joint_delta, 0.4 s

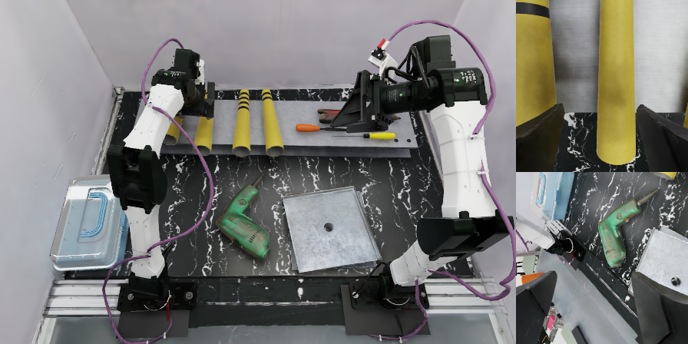R joints 3 93 117 -81 -51 7, 293 -153 367, 30 78 -55, 36 -63 -69, 72. L joints -11 123 119 -54 -7 -5, 500 226 159, 55 1 -84, -3 -100 -3, 72. Camera -174 33 940, 51 1 -86, 0 -100 -1

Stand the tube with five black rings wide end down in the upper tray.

R500500500500500500501 L566493495523558572496
